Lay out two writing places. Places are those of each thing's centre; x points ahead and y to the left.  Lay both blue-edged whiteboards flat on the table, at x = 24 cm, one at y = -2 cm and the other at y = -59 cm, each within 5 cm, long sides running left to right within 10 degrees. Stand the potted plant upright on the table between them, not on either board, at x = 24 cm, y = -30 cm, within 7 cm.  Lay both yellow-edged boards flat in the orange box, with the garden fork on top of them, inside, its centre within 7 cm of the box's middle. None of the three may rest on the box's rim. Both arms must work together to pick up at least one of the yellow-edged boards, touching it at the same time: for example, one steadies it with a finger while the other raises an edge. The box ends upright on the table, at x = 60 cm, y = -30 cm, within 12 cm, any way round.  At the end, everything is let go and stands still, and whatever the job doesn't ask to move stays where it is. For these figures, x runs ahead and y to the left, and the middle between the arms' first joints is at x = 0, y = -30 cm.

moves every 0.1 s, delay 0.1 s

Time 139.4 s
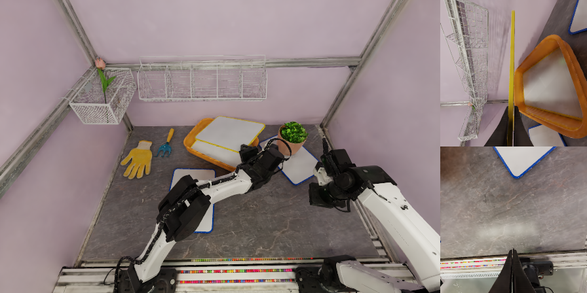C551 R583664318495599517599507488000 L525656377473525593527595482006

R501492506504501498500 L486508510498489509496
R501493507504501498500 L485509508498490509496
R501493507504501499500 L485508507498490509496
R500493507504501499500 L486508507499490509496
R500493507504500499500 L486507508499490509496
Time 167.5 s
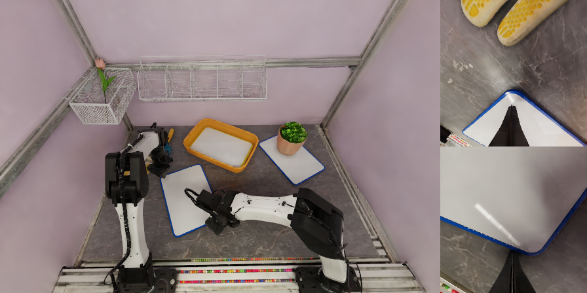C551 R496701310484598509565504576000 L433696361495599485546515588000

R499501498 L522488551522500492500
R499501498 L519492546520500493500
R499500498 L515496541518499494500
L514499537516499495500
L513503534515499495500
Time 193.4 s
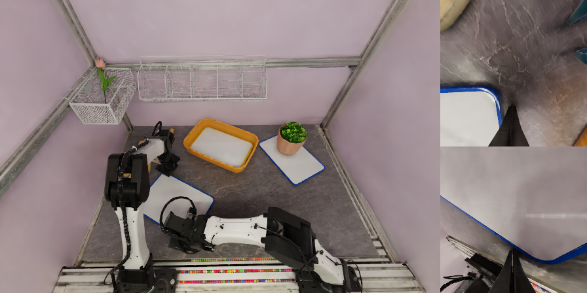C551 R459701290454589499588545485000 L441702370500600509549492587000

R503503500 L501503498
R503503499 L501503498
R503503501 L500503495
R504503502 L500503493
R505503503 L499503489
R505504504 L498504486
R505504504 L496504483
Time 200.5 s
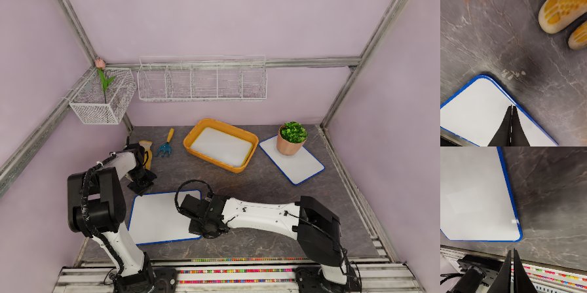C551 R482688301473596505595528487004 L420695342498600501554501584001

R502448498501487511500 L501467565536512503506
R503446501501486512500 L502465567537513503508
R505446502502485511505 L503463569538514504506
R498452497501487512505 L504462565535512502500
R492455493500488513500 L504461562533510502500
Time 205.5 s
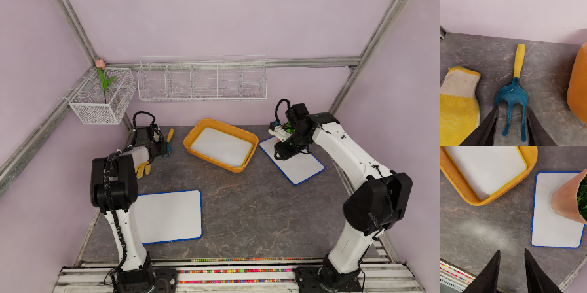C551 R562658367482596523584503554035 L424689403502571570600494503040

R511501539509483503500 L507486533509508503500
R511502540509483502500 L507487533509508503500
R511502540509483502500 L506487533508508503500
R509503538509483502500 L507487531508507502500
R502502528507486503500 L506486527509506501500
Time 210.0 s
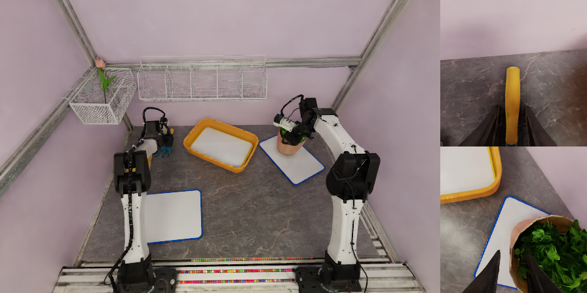C551 R576672398477591534562486578035 L427700425508568573599499490040

R499512499498501500465 L500501499499500500460
R499513498497501500486 L500501499499500501482
R499512498 L500501499499500500482
R499512498 L500501499499500500482
R499512498
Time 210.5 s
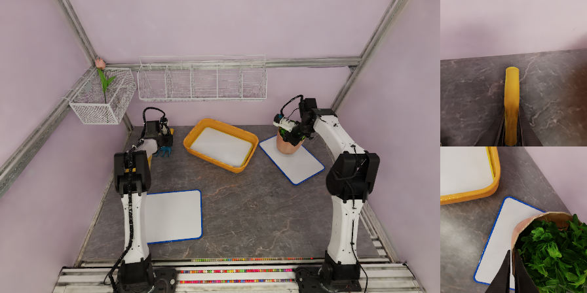C551 R576672398477591535562486577005 L427700425508568573599499490019

R499511498
R499511497
R499504497 L500493499
R499496497 L500486499
R499489497 L500475499
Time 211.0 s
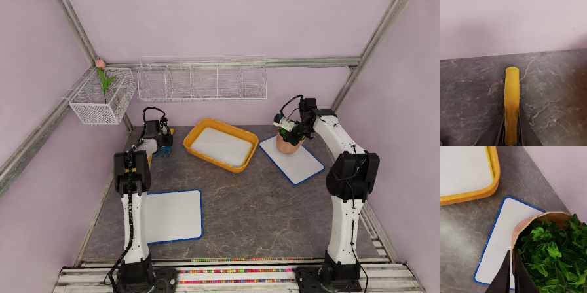C551 R576672399477591535563486577005 L427699425508569572599499490019

R499483497 L500465499
R499477496 L500455500
R499471495 L499445501
R499472495 L499446503505500501490
R500474496 L500450504506500501490
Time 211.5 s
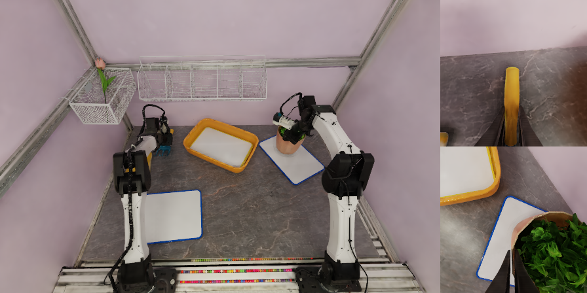C551 R576671398477593530562491578005 L427696424509573568599498490019

R501475498504500499496 L499456504507500501490
R501476501505500499496 L499461504506500501490
R501476501505500500496 L499463504507500501490
R501476501505500500496 L499462505507500501490
R501476502505500500496 L499464506507500501490
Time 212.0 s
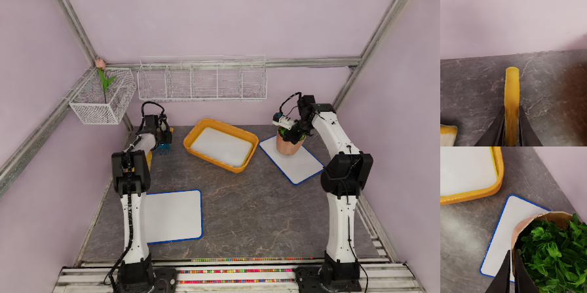C551 R576670397477593528562492578005 L427692424509572569599498490019

R501478503506500500496 L499473505506500501490
R501481504506500500496 L500486503503500501490
R501486503504500500496
R501487502504500500496 L500505501
R501489502504500500496 L500505501
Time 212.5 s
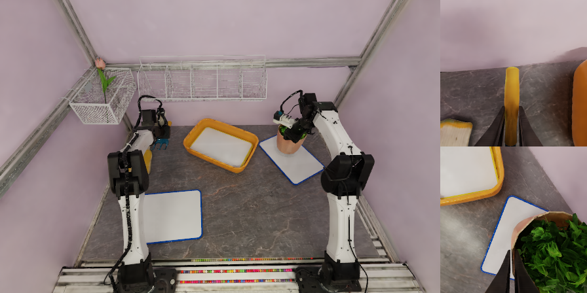C551 R576667397477593530562490578005 L427684425508569572599499490019

R501491502503500500496 L500505501
R501496502 L500505501
R501503501 L499505501
R501506501 L499506500
R500506501 L499506500
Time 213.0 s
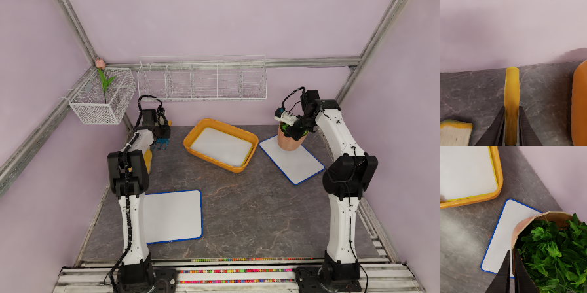C551 R576663398477592533562487577005 L427683425508568573599499489019

R500506501 L499507499
R500506501 L500507499
R500506501 L500507499
R500506500 L500507499
R500506500 L500506499
R500506500 L500507499
R500506500 L500507499
R500506499 L500506499
R500505499 L500506499
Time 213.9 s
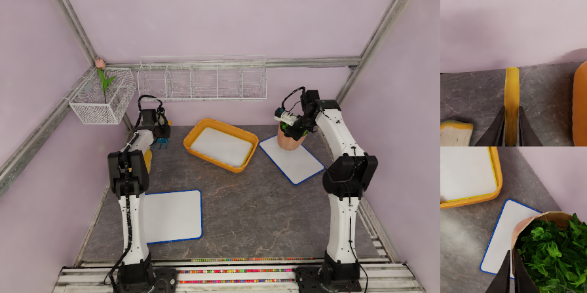C551 R576663398477591534562487577005 L427684426508568573599500490019

R500505500 L500504499
R500503500 L500502499
R500503500
hold
hold
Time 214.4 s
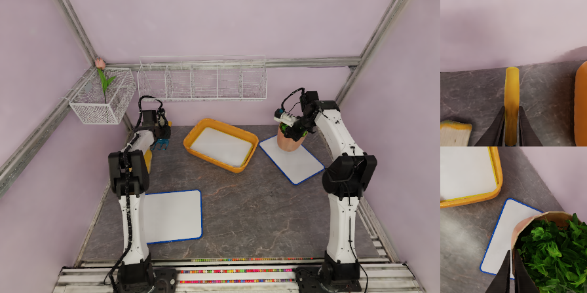C551 R576665398477592533562488577005 L427685426508569572599500490019

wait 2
R497495495500497500496 L505496487500498498490
R494492490500494500496 L510491475500496497490
R490489484500490500496 L516482466500494496490
R487485478500488500496 L520455472506493496490
R482480471501486501496 L522434482511492496490
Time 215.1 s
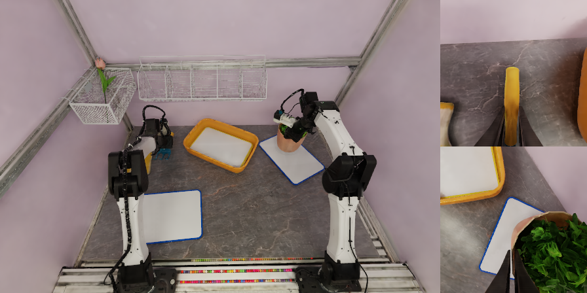C551 R576667396477593529558489581005 L431694412508576564600496493019

R478471467503485502496 L522432485513491495490
R475465465505484503496 L523442485510490495490
R474464466506484503496 L524456482507490494490
R474469464506483503496 L526466483505489494490
R473474462505483503496 L527469484505489494490
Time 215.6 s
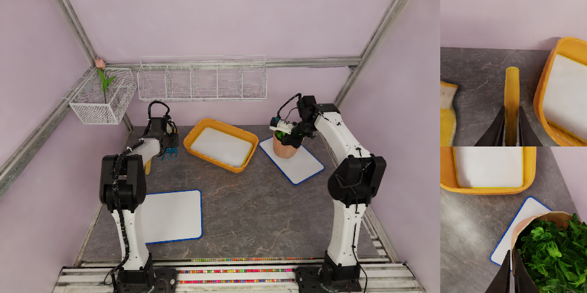C551 R569663383473593523544491589005 L443680405506572569600492499019

R473478460504483503496 L527468488505489494490
R473479460505484503496 L526466491506489495490
R473480459505484504496 L525466494506489495490
R473481459505485504496 L525468494506489495490
R473482460505485504496 L524471495505489495490
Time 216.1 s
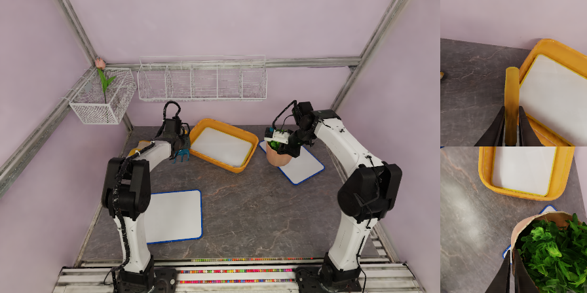C551 R560661368469593517527492596005 L457676401504570571599487507019

R473484460504485504496 L524472496504489495490
R474486459504485504496 L523471499504490495490
R474487458503485504496 L523469502504490495490
R474489457503485504496 L523469506505490495490
R474489458503485504496 L523474506504490495490
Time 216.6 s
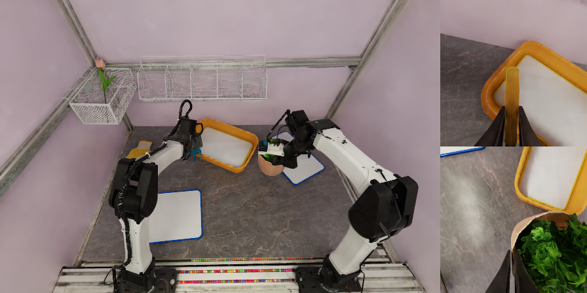C551 R551660353466593512510491599005 L470671400503568573598482513019

R474491457503485504496 L522484506502490496490
R475492457502485504496 L522492506500490497490
R475493457502485504496 L521497507499490497490
R475494458502485504496 L520497507499490497490
R475495458501485505496 L519495508500491497490
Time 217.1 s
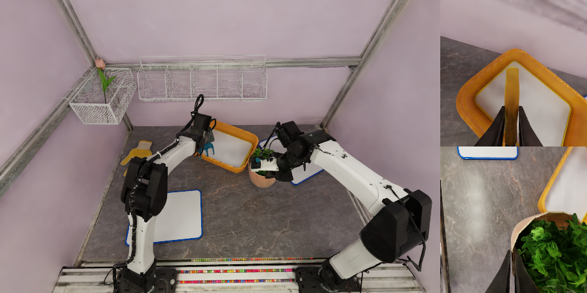C551 R542660337464593506492490599005 L482668404501566575595477519019

R475496458501485505496 L519495509500491497490
R475497458501484505496 L519496510500491498490
R475498457501483504496 L519498511500491498490
R474499458500482504496 L517502511500490498490
R474501459500481504496 L515505511499490498490
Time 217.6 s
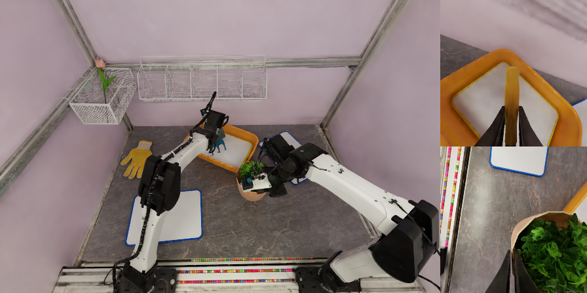C551 R533662323463593499472490595005 L493668409499565576593473524019

R475503462500480505496 L511508511499490498490
R476504464500478505496 L508511510499491498490
R478503471500479505496 L501515507499491498490
R480503477499479504496 L497518506500492498490
R483506484498480503496 L494521504500492499490
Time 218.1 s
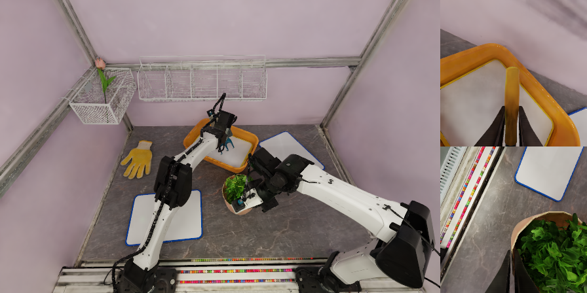C551 R524664312463592490449488585005 L499675413496566575590470531019

R485508490498480503496 L493523505502493499490
R489513493498485503496 L495528506502494499490
R493519493499490504496 L498535507502496499490
R495520492498494504496 L500532508502496500490
R497521490497496503496 L500527506502497500490
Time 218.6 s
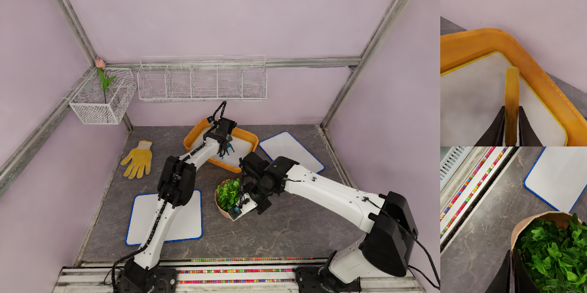C551 R521672311465593485437488577005 L499687415494566575589470534019

R497516490497497503496 L498516505502497500490
R499516490497497502496 L498507504502497500490
R502515489496497500496 L497501503502497500490
R500500500500500500496 L500500500500500500490
L500500500
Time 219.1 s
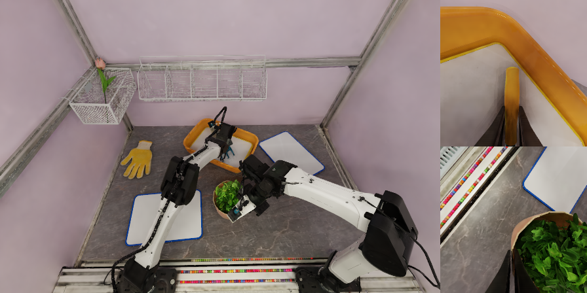C551 R519673312461591486437485576005 L499692416494566575589469534019

hold
hold
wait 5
R501500499500500499532 L500500500500500500520
R501500499500500499532 L500500500500500500520
R501501498499500499522 L500500500500500500517
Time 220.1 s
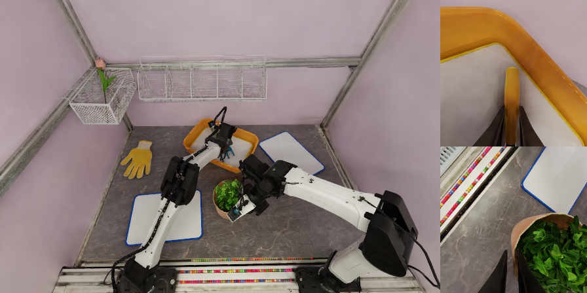C551 R519673313461591487437484576035 L499692416494566575589469534037

R502502496
R502502496
R502502496
R505492497 L500490497
R509481499 L500479494
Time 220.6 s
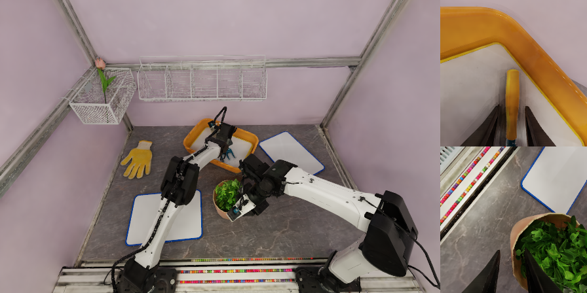C551 R519673312461591487437484576036 L499692416494566575589469534038

R512468502 L500465488
R515460502 L501452483
R515456501 L501435477
R513452497 L500425473
R514464501498507500500 L497441479
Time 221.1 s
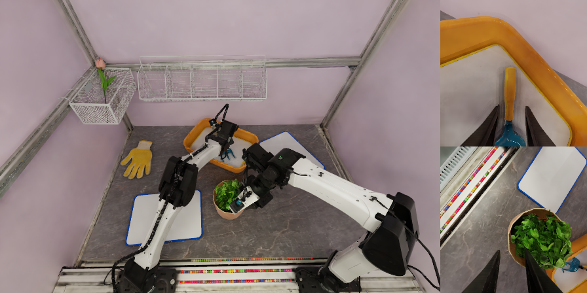C551 R521659315461591487437484576036 L501681411496567574590470532038

R517478507498515500500 L494464486
R520491514497523499500 L492486491499497501500
R519494519497527500500 L492497492498497502500
R517495522498528500500 L490495489498499502500
R516496524499529501500 L488492487498500503500
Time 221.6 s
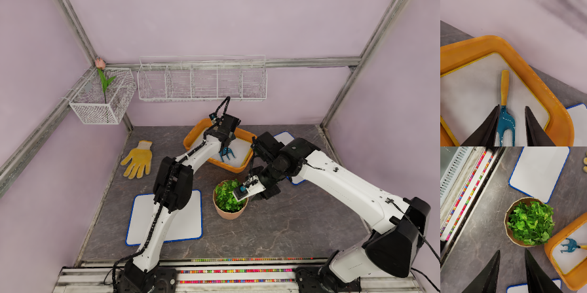C551 R526654321460591494456487589036 L501675407496567574590470532038

R515497526500529502500 L488486486499503503500
R515497527500530502500 L489477488501504502500
R514496529501530503494 L489475488501506502500
R514496531501530504494 L490475490502506501500
R514497531501530504494 L490478491501507501500
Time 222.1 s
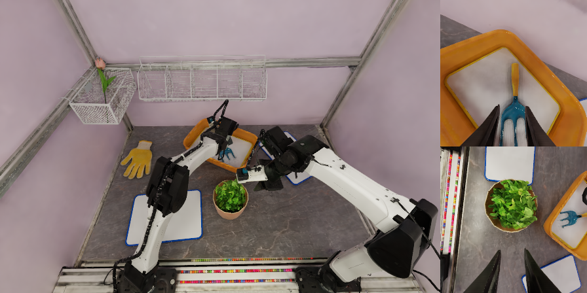C551 R531654330460591506489489599030 L497674400494570571592477531038

R514497532501530505500 L490480492501507501500
R513498533501530505500 L491480492501508501505
R513499534501530506500 L491480492501508501505
R513501535501530506494 L492479492501508500505
R514503536501530506494 L492479493502508500500
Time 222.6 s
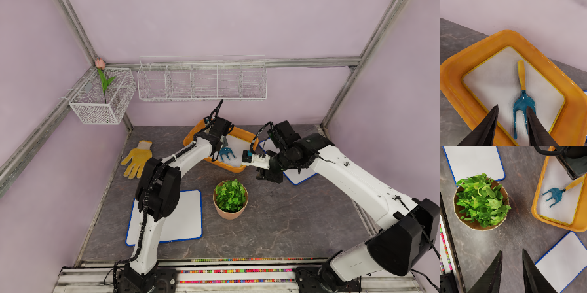C551 R536653341460590520525490596025 L492671395496572569595481525043

R514505538501530506494 L491480492501508500500
R513507539500530507500 L491480492501508501500
R513510540500529507495 L491480492501507501500
R513510540500529508500 L490481491501508501500
R513509541501529508495 L489482489500508501506
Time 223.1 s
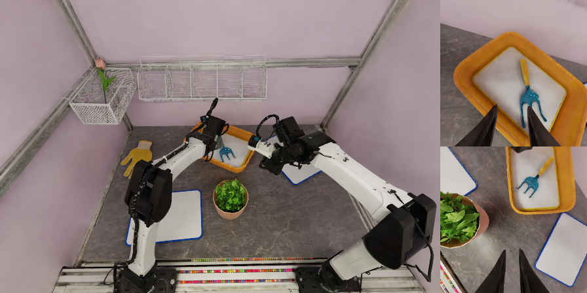C551 R540655353463588531557494582017 L488668392498573568597484519044

R514508542501530509500 L488483489499508501506
R514509543501530509495 L488483489499508501506
R514508544502530509500 L489484488499508501500
R513506545503529510500 L489486487499508502500
R513503547504529511500 L489486488499508502500
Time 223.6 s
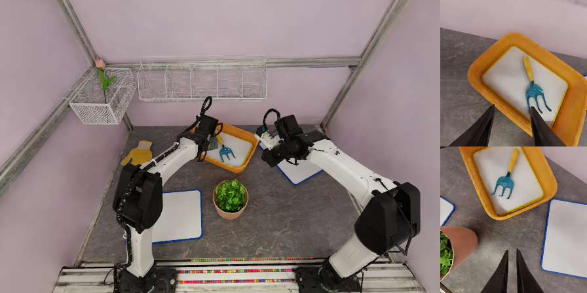C551 R545661365469587539581503558011 L483664387501575566598488513053

R513501549505529511500 L488486488499508502500
R513499550505530512500 L487486488499508501500
R513500550505529512500 L487487487499508501506
R513501549505529512500 L488487487499508501506
R514503549505529512495 L488487486499508501500
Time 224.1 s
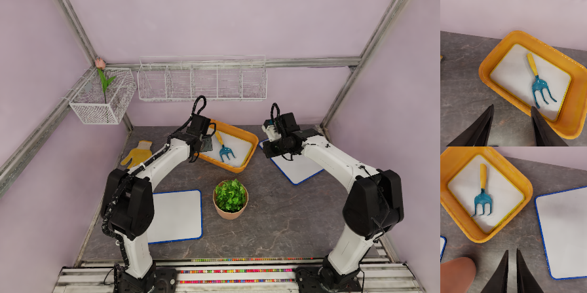C551 R549666379474584547595513528011 L478661383502576565599491507058

R514504549505529512495 L488488486499508502500
R515505549505529513494 L488488486499508502500
R515505549506529513500 L488489486499508501500
R516505548506529513500 L488489486499509501500
R515506548506529513500 L487490485499509501500
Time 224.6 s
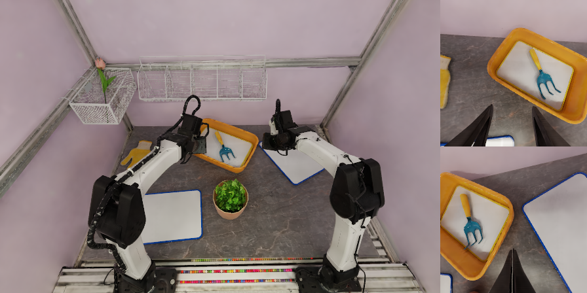C551 R553672393480582553596526496000 L472659378504578563600495501058

R515506548506529513500 L488491485499509501500
R515508548506529514500 L488491484499509501500
R516509546505529514500 L489492484499509501500
R517510545505529514500 L489493484500508501500
R517511544505529514500 L489494483500508501500
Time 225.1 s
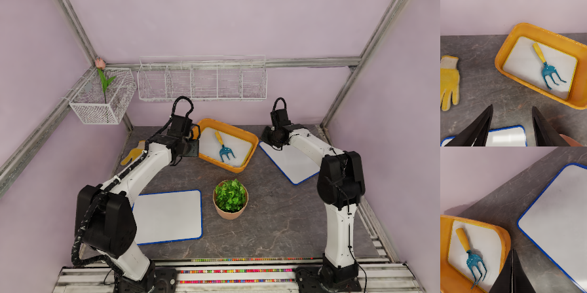C551 R555679408486580558585540466000 L466657373505579561600498494058

R517512543505529513500 L489494482500509501500
R516514542505529513500 L488495483500509500500
R517516540505529513500 L489495483500509500500
R515511528505522510500 L494496487500507500500
R516511524504520509500 L496497488500507500500
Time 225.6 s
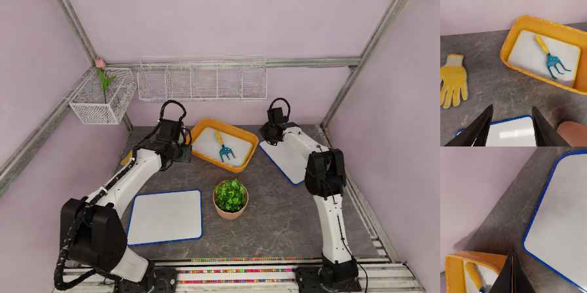C551 R558686421492578562564552443000 L460657367507580559599501488058

R515509523504519508500 L496497488501507499500
R514508527505518508500 L494498487501506499500
R513508519503514505500 L497496491501505499500
R514510514502513504500 L501494496502505498500
R513509512502512503500 L503495499502504498500
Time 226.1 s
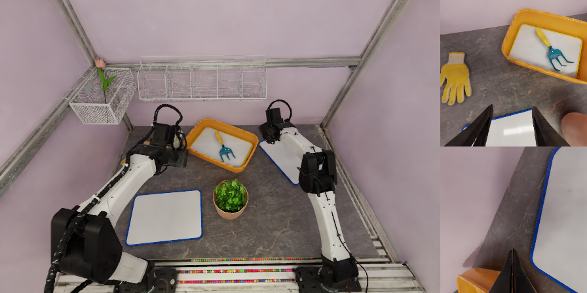C551 R559690427495576565548558435000 L458658363508581558599502484058

R513508513503512503500 L503495499501503498500
R513508513503511503500 L503495499502503498500
R513509512502510503500 L502494499502503498500
R513508513502510502500 L502495500502502498500
R514508513502510502500 L501496501
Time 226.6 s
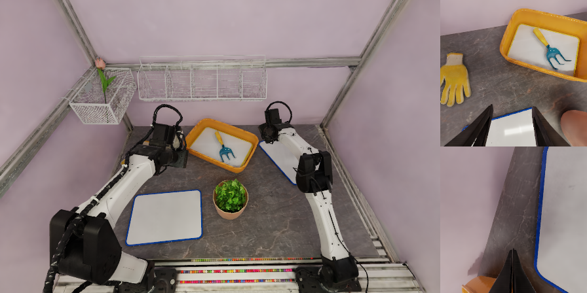C551 R559692430497575566539561431000 L458657362510581558598501482058

R513507509502508501500 L502498501
R513506506501507500500
R512504505501505499500
R512503505502504498500
R512503505502504498500
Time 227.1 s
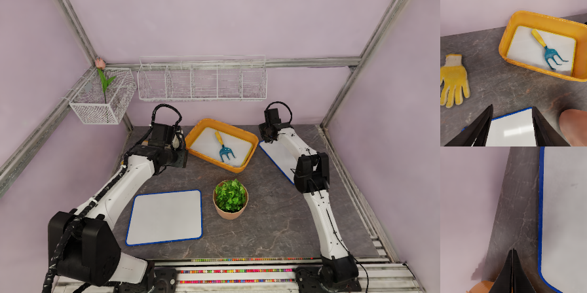C551 R559693431498576566535562430000 L458657362511580558598500481058

R512504505502504498500
R510504505502503498500
R507504504
R503504502
R499503501
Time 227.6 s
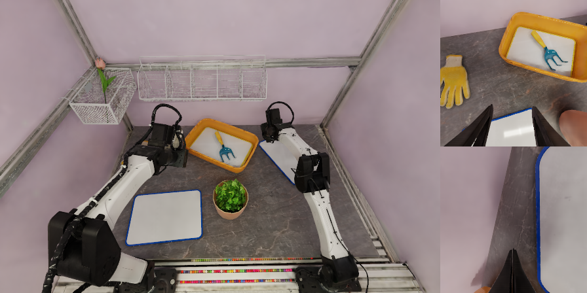C551 R563693432501574567533563430000 L458656363511580559598500481058

R498502500
R498501500
R498500499
R498500499
R498500499
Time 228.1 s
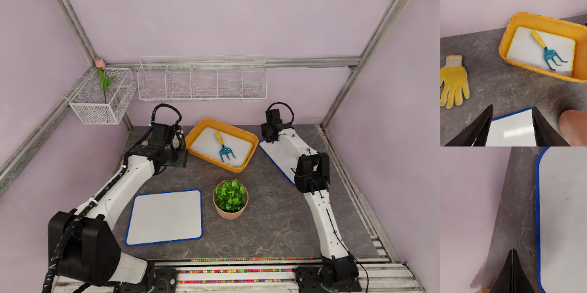C551 R563694432502574567533563430000 L458656363511580559598500481058

R498499499
R499499500
R499499500
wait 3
R500505498
R501509497500500501500
R501510497
R500502500
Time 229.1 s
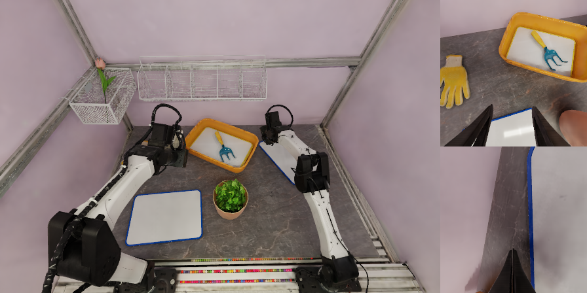C551 R564701430502577564534560427000 L458656363511580559598500481058

R498493505504500502500
R498492505504500502500
R498494503503500502500
R498498502503500502500
R498497502
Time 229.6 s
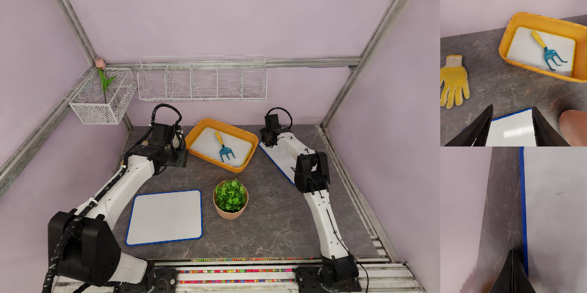C551 R563701431502575567534562429000 L458656363511580559598500481058

R499499500
R499501498
R499501497
R499501497
R499501496
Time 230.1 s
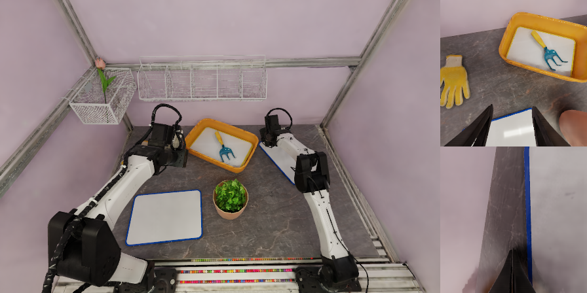C551 R563701432501573568533564431000 L458656363511580559598500481058

R499502496
R499501496
R499501496
R499501496
R500501496
R499501496
R500501496
